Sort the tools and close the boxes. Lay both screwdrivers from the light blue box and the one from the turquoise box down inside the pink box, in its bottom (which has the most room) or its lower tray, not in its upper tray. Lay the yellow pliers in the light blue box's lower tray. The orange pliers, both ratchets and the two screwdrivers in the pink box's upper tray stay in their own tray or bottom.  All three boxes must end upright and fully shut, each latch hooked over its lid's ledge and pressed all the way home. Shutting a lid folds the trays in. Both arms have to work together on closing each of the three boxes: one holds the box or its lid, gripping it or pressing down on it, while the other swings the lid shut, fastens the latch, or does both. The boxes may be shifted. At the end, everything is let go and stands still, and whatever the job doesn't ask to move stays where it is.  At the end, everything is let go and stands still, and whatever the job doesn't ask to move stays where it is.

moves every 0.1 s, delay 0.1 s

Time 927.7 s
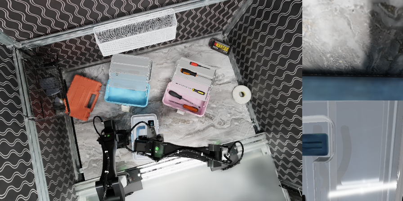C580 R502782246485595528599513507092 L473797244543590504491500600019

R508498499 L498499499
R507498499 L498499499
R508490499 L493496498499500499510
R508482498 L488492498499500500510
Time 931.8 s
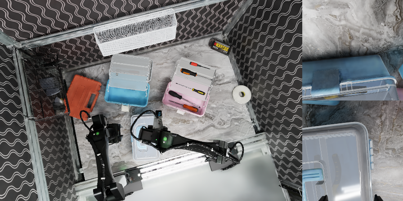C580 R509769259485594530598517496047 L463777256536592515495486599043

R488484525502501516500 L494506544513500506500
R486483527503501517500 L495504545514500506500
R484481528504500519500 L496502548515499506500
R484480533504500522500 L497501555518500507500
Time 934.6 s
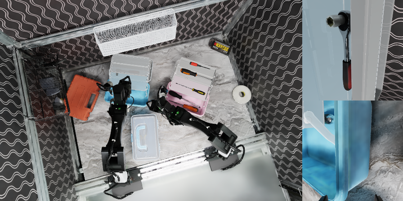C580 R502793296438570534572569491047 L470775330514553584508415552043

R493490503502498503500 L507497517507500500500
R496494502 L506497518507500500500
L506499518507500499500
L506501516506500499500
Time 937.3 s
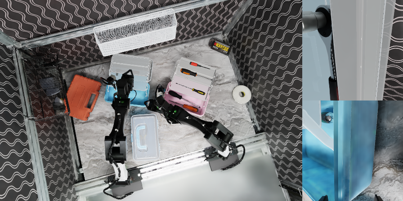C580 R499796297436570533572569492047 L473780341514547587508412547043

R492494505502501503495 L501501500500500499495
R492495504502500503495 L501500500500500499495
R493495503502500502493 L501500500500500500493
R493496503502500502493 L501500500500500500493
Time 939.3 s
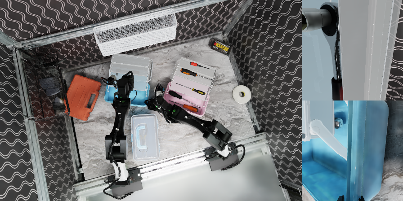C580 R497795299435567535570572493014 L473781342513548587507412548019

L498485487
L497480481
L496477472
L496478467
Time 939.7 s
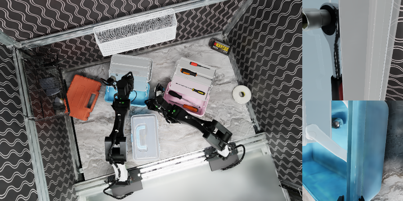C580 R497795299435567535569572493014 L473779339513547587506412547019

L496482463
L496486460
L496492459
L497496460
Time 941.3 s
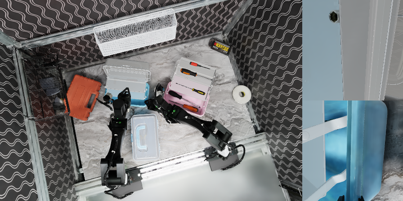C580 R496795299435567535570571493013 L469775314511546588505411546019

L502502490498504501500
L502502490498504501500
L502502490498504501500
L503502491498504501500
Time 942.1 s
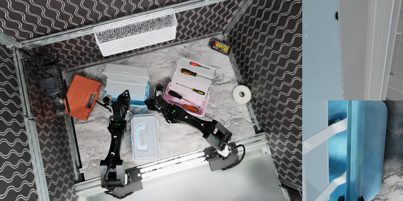C580 R496795299435567535570571493013 L469777311513548587506412548019

L501497501
L501496501
L501496502
L501496502
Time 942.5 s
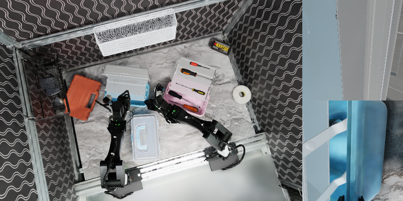C580 R497795299435567535570571493013 L469777311514549586507413548019

L501496502
L501496502
L501496502
L501496502
R501500500500500500519 L500499500501500500514
R500501500500500500519 L500502499501500500509
R504495498500500501512 L498505493501499499505
R505486497501499504500 L494512488499497498500
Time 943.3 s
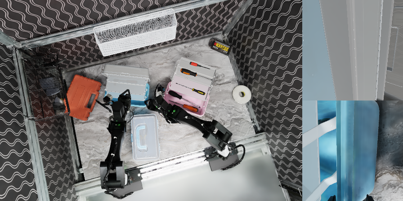C580 R498796298437569535572569493031 L470775311515547587511412546030

R512480493500499504500 L492514479498496497500
R516475489500499503500 L489517474497495497500
R513475490500499504500 L488519466495494497500
R510477493500499504500 L486518462495494497500
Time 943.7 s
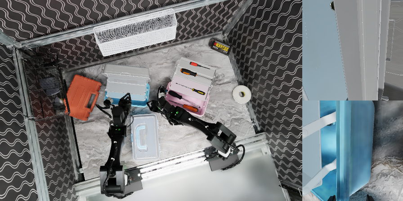C580 R503793295438571534573568493031 L472775303518544588513410543029

R502480499501499505500 L484516460495493496500
R498483502501500506500 L482515460495493496500
R494484503502500507500 L483516464494493496500
R494484503502500507500 L485518469494494496500
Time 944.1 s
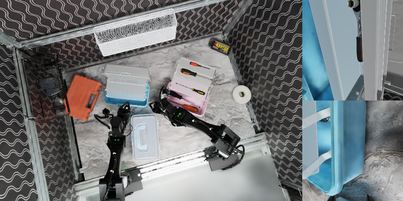C580 R506792294439572534574567492031 L470774292517543589513410541029

R493483504502500507500 L487520480497503516500
R492482504502500508500 L489523487499512535500
R489475507504499509540 L489523494502520550500
R487472509505498509540 L489523495504523558500
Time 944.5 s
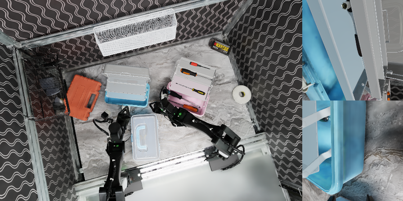C580 R505791294438571534573568493040 L470773287517541589534412534029

R485464514508496508540 L489523495504524560500
R482457518511494508523 L489523495504523560500
R482458517512494508514 L490523495501517547500
R483457519514493506500 L489523495501516544500
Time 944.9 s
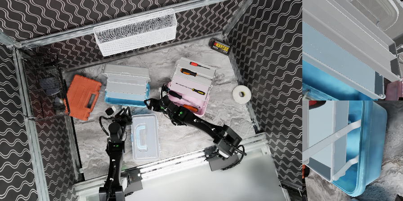C580 R502782298432563537568573500092 L470774287518541590587451505029

R484457520516492504500 L489523495501516544500
R484457521516491504500 L489523495500515541500
R483460523518489502500 L481521494498508530537
R483468522519487499500 L473519494496501518537
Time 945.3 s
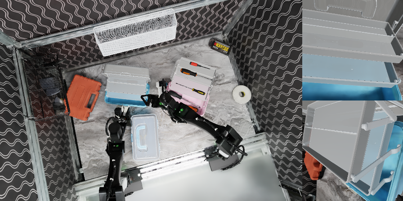C580 R498770303427555541564576514092 L470774286518541590598487487037

R480478519519484496500 L463524486492499511521
R478492516517483493500 L459530478489500507500
R482507510512485492500 L467532477487500504500
R482515508511484491500 L477540471485504500500
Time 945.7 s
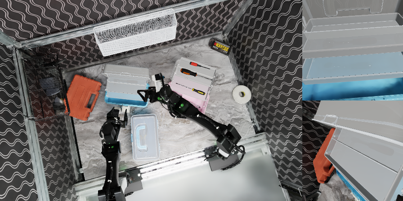C580 R493758310421546542561571536092 L459774284513542590598505484065

R481515508513482491500 L486545466483507498500
R478512510515480492500 L489544466483506495500
R477512510516479492500 L493539469485504494500
R477514508516479492500 L499531478487502493500
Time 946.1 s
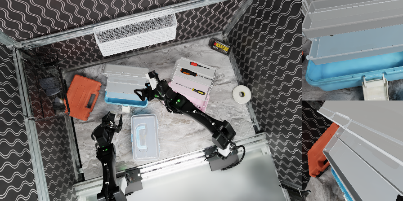C580 R488759313419546536558561554092 L454780277517548586597509476065

R478516507517478492500 L501526483489500493500
R479518506517478493500 L500523488489498493500
R480519506517478493500 L498522489490496492500
R482519506517478494500 L496522490490495492500
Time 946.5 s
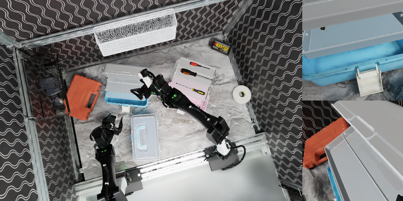C580 R483760316415545528549546574092 L455781275522550584595509470065

R482518506518478495500 L495521491490494492500
R482519504518477496500 L497520492491494493500
R483522503518477496500 L499517493492496494500
R485527502516478496500 L499512496495497496500
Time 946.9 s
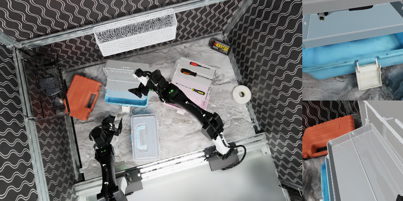C580 R478761319412543520534529589092 L454784273522554582596503472065

R487531500514479496500 L497506499497498499500
R490532498510482496500 L497501500
R492531496507486496500 L498500501
R494528495504488497500 L498498501
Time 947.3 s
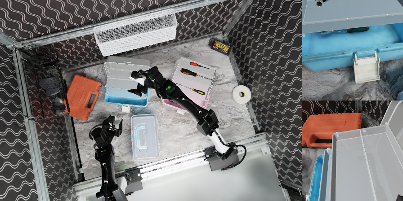C580 R475765320410543511519514597092 L454787272522556580596499474065

R495525495502490497500 L498498502
R495524496501492498500 L499497502
R495525497500493498500 L499497502
R496527497499494498500 L500497502
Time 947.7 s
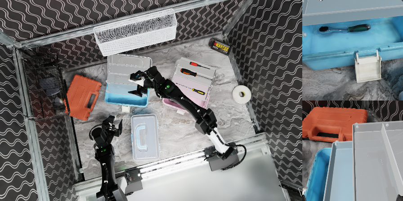C580 R474768319410544507512509599092 L454787272521557580597499474065

R496526498498495498500 L500497502
R497523498497496498500 L500497502
R497519498497497498500 L500497502
R497517499497497499500 L500497502
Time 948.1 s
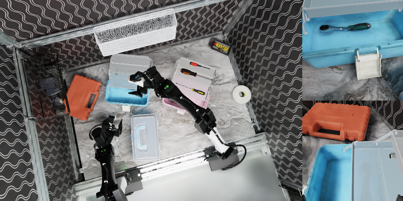C580 R474771319411545505509508599092 L454787272521557580597500474065

R497516499497497499500 L500497501
R497517499497498499500 L500497502
R498517499497498498500 L500497501
R499512499498499499500 L500497501
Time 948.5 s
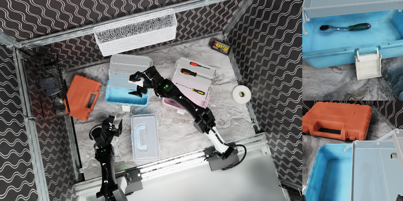C580 R473773319411545503508508599092 L454787272521557580597500474065

R500504499 L500498501
R500497500
R500496500
R500497500
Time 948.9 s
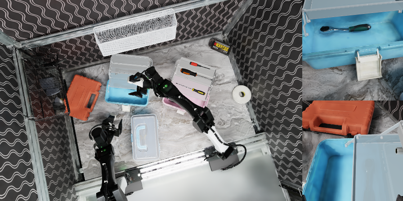C580 R473776318411546501507510599092 L454787272521556580597500474065

R500497500
R500497500
R500497500
R500497500
R500496500
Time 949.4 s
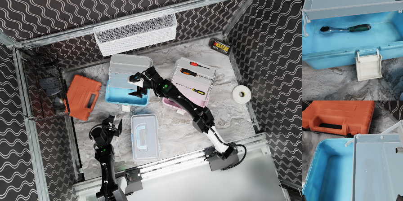C580 R473776319411546501507510599092 L454787272521556580597500474065

R500496500
R500493497498502500460 L500498504500498497481
R500489495496504500460 L500496508500496495481
R501485492492507500472 L500491517499492490488
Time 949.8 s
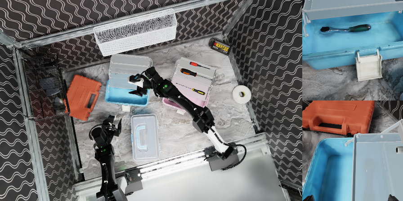C580 R473777318412547501507511599064 L454786273521556580597500475053

R502478490489511501493 L499489524498489486500
R503474490487515501500 L499488532496486481500
R503474489486518501500 L499488534495483478500
R503478489485519501500 L500489536495482476500
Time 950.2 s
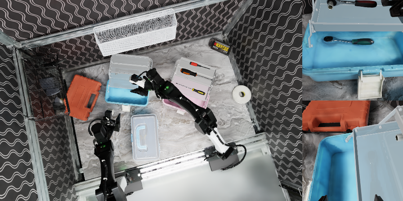C580 R476776316413549504518523596047 L454781281521554582598488482047

R505483490484521501500 L501490535495481475500
R508487492483522501500 L502491535495480474500
R510488493483523502500 L502491535495480474500
R511487493484523503500 L503490536496481474500
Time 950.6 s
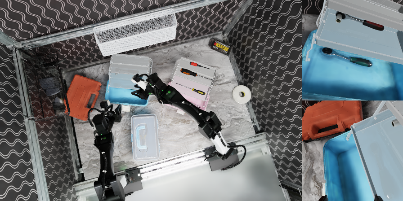C580 R479774312415552512535538586047 L455776292520552583594466498047

R511486493484523503500 L504491536496481474500
R511485493485523504500 L505492535496481473500
R512486493485523505500 L506492535496481473500
R515489492485523505500 L507493535496482473500
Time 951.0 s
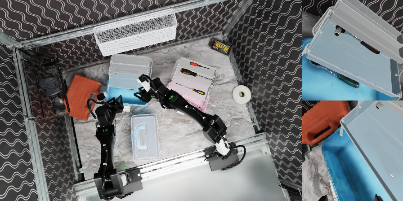C580 R484774309419555520551551569047 L457771303520549585582445513047

R516491492485524505500 L508493535497482473500
R517493493486524505500 L509495533496482473500
R517494493486524505500 L510496533496482473500
R518497493487524505500 L511498532496483472500
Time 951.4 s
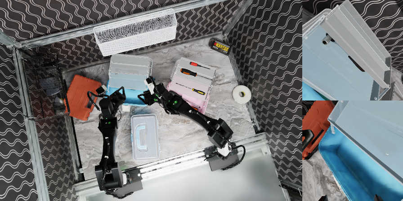C580 R491775305423558527563562547047 L461767314519546587564427524047

R520499493487525505500 L511502531496483472500
R522504490487525505500 L512508529494483472500
R523507489486525505500 L513511529493483473500
R520512487487522504500 L512515525493484475500
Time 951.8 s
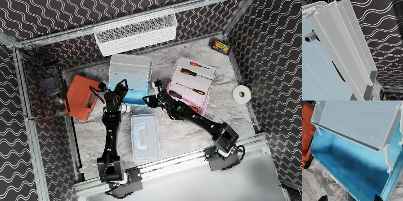C580 R498779301429561534570568522047 L466765324519544588539414534047

R516512488489519503500 L510519519492486479500
R512512489491515502500 L506522514492488482500
R506504494495511502500 L502519509494490488500
R500502500498508502500 L500519510495492492500
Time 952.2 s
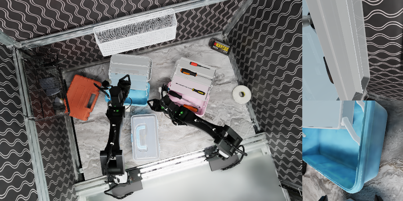C580 R504785296434566536571570501047 L470768330519544588518411541047

R495501503500506502500 L500520511496494494500
R494503503501504501500 L501521513496495496500
R494508502501503500500 L502521511496496497500
R495511502501503498500 L502518509497496497500
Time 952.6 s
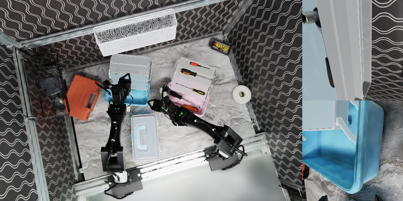C580 R504785297434565538569572497047 L471771333518546587511411544047

R494514503500503498500 L501515508498497498500
R494517503500502497500 L500516508498497499500
R493516504500502497500 L499516510498497499500
R492512504 L500515510498497500500
